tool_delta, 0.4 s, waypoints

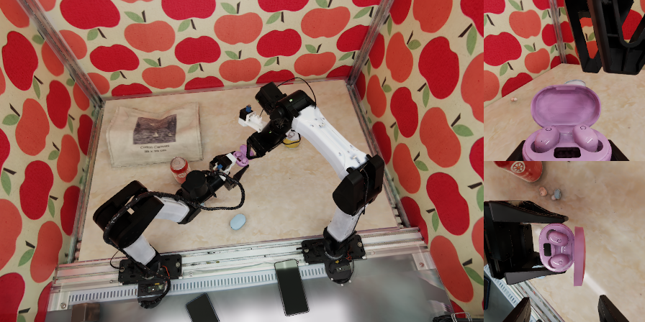R 29 759 444, -44 89 -7, 64 37 68, 56. L -23 823 446, 73 4 69, 67 16 -72, 59. Camera 977, -2 88 48, 100 2 0

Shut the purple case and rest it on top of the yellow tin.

R521505501500507498501 L501502506501501501486
